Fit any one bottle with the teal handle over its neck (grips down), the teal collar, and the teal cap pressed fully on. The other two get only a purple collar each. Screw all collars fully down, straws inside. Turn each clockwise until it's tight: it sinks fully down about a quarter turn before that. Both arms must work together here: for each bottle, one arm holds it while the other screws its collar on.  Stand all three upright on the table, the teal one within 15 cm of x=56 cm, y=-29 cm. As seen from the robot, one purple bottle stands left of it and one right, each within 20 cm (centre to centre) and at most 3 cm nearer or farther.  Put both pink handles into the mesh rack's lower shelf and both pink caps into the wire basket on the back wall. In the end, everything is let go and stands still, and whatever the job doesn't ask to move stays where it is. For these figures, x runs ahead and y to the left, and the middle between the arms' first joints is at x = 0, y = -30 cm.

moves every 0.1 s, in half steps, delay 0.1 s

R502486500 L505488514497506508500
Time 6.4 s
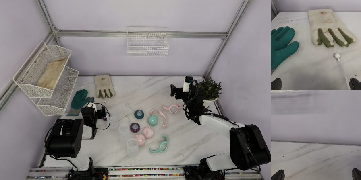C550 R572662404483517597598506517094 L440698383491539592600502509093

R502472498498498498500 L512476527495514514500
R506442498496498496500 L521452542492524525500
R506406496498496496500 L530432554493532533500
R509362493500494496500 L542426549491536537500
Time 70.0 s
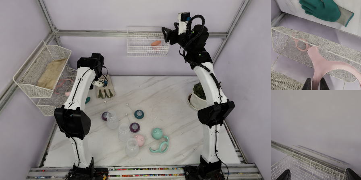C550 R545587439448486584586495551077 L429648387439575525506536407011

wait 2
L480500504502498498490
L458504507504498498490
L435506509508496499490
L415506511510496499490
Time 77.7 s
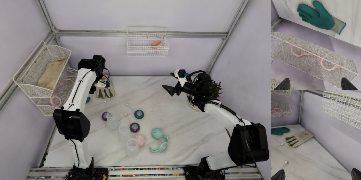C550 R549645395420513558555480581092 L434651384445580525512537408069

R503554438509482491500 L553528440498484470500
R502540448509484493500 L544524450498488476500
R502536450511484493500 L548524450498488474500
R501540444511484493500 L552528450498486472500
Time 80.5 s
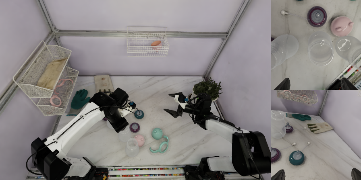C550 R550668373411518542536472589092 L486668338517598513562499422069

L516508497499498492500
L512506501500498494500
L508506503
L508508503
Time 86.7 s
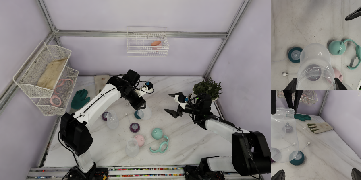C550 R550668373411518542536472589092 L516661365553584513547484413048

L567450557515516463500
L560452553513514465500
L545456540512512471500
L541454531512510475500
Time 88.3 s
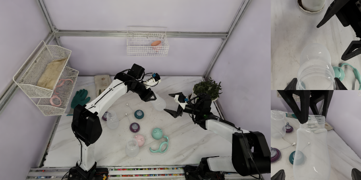C550 R550668373411518542536472589092 L531657376572569511533480408048

L516468505505504490500
L512474503505504492500
L508480503506502494500
L504492502
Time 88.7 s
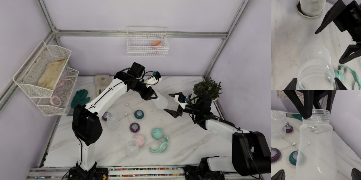C550 R550668373411518542536472589092 L533653377574566511531481407048

hold
hold
hold
hold
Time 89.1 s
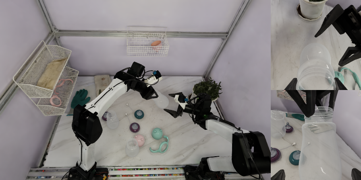C550 R550668373411518542536472589092 L533653377575565512531481407048

L498502498
L498502498
L498502498
L496502498
L498504498
L498502498
hold
L498496500
L498496500
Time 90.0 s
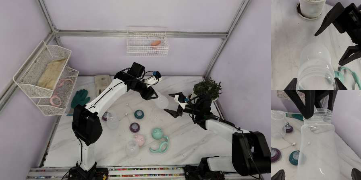C550 R550668373411518542536472589092 L533653377575565511531481407048

L498496500
L498496500
L498496500
L504486494500500498490
L507474487
L516464479
L524456474500502496490
L524456476
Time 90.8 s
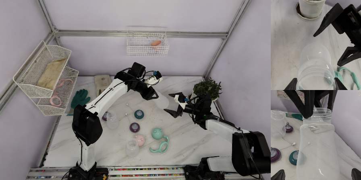C550 R550668373411518542536472589092 L534652376575565511531480407048

L520462478
L515470483
L513476485
L511476487
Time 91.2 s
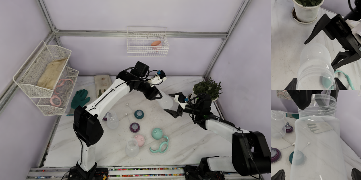C550 R550668373411518542536472589092 L538648373576564510529480407048

L507482491
L507482493
L509482491
L511482491
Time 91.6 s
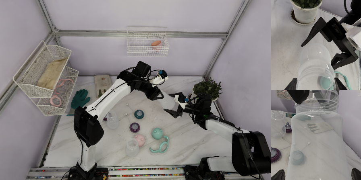C550 R550668373411518542536472589092 L540646372577564510529479407048

L509486493
L506492496
R500500500502500500460 L502496500
R500500500502500500460
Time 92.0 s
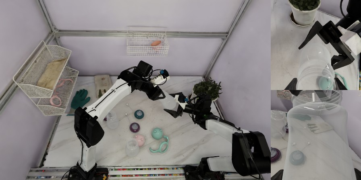C550 R550668373411518542536472589085 L541645371577563510529480407048

R498500500500500500460
R498500500500500500460
R500500500500500500460
hold
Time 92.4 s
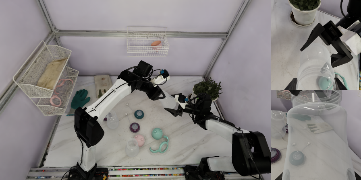C550 R550668373411517542536472589079 L541645370576564511530480407048

R500504500
R500506500
R500506500
R500506500
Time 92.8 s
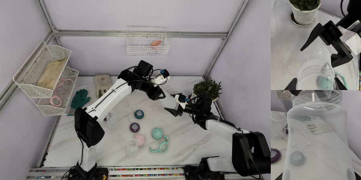C550 R550668373411517542536472589079 L541644370576564511530480407048

R500506500
R500504500
R500504500
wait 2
L502500500500500500523
L502500500500500500523
L502500500500500500515
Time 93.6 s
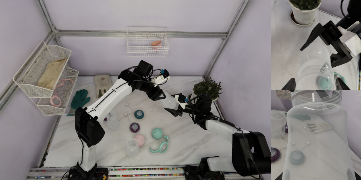C550 R551669373411518542536471589079 L541644370576564511530480407062

R498496500 L500504502
R498494500 L500504500
R498494502 L500504500
R500494502
R500494502
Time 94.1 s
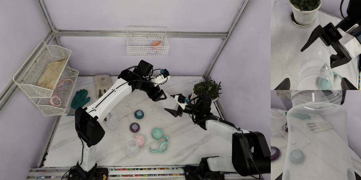C550 R551669373411519542536471589079 L541644371576564511530479407069

R498492500
R498492500
R498492500
R500492500
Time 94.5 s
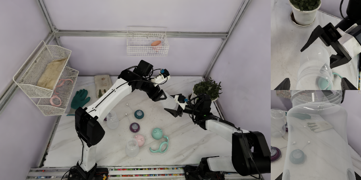C550 R551669373411519542537473589079 L541644371576564511530479407069

R498492500
R498494500
R500494500
R500494500
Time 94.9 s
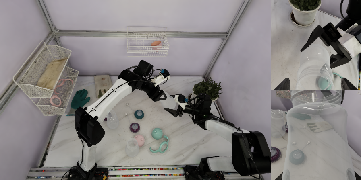C550 R551669373411518542537473589079 L541644371576564511530480407069

R500496500
R500496500
R500496502
hold
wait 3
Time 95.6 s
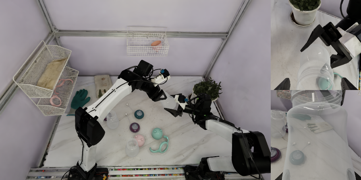C550 R550669373411518542536472589079 L541644371576564511530480407069

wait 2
L484488497
L465474495
L452470482498504502500
L442462473500506502500
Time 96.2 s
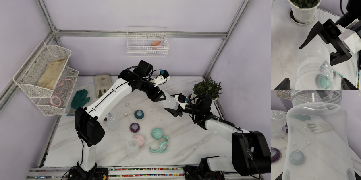C550 R550669373411518542536472589079 L540645370575565509530479407069

L452486454498512506500
L467508434497518510500
L480526429497520510500
L486546429493522515500
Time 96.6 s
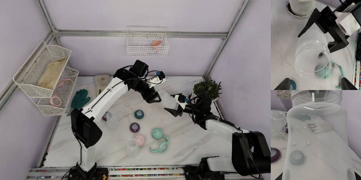C550 R550669373411518542536472589079 L534646366572569505527478406069

L492554426493524515500
L494552426495524514500
L492550426495524512500
L492546428497522512500
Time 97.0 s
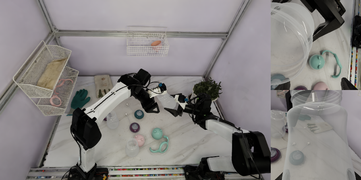C550 R550669373411518542536472589079 L533658356565576492518474405069

L492546430497522512500
L493548432499522512461
L493550436499522514461
L491552439499520514479
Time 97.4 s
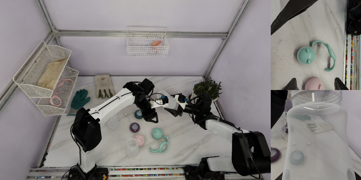C550 R550669373411518542536472589079 L534669346557580480509470405041

L493552442499520514500
L491558441499520514500
L493560442499520514500
L494564444497520514500
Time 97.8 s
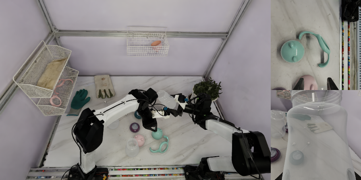C550 R550669373411518542536472589079 L533679336547583471501467406030

L494562450497520514500
L493560458497518512500
L491556465497514512500
L492538475499510510500
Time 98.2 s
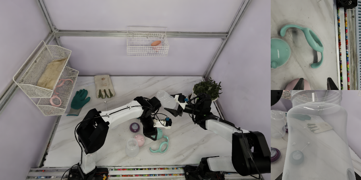C550 R550669373411518542536472589079 L533688328539585465494464407030

L492530479499508508500
L492528481499506508500
L490530479497506508500
L488530479497506508500
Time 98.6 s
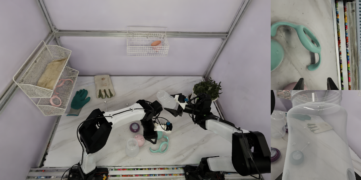C550 R550668373411518542536472589079 L534692325535586463491463407030

L488526481497506508500
L488524481499506508500
L490524481499504508500
L488524481497504508500
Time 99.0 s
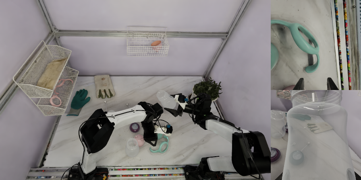C550 R550668373411518542536472589079 L533694323533586461489462408030

L489520487497502508500
L489516491498502506500
L489512491498502506500
L489508491
